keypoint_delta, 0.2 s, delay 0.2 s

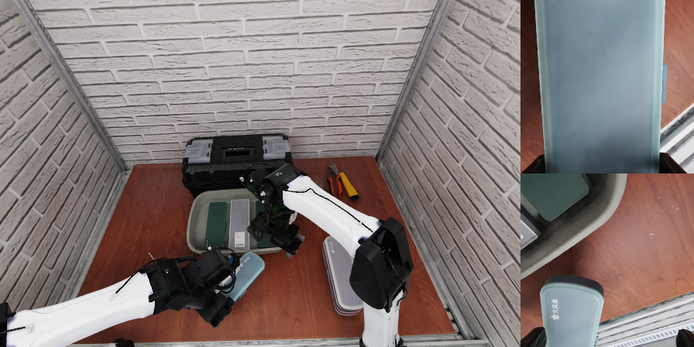R 17 660 331, -11 98 -16, 84 1 -54, 87. L -136 717 212, 20 96 17, 75 -4 -66, 74. Camera 822, -2 73 68, 100 3 0

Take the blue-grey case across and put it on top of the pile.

R493516497499501506499498490 L566499494488498540513492502
